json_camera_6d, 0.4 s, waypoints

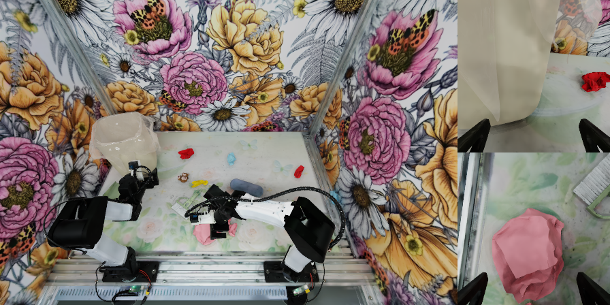R -70 302 811, -43 61 67, -14 -77 62, 93. L -396 90 935, -8 -57 82, 100 -10 2, 94. Camera 878, 0 -64 -77
{"right": {"position": [-0.070, 0.302, 0.811], "rotation": [-0.893, -0.168, -0.417, -0.143, -0.773, 0.618], "gripper": 0.093}, "left": {"position": [-0.396, 0.090, 0.935], "rotation": [-0.064, -0.816, -0.575, 0.995, -0.096, 0.025], "gripper": 0.094}}

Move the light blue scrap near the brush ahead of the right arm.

{"right": {"position": [-0.062, 0.210, 0.839], "rotation": [-0.837, -0.547, 0.016, 0.452, -0.676, 0.582], "gripper": 0.094}, "left": {"position": [-0.396, 0.089, 0.935], "rotation": [-0.064, -0.815, -0.575, 0.995, -0.096, 0.025], "gripper": 0.094}}
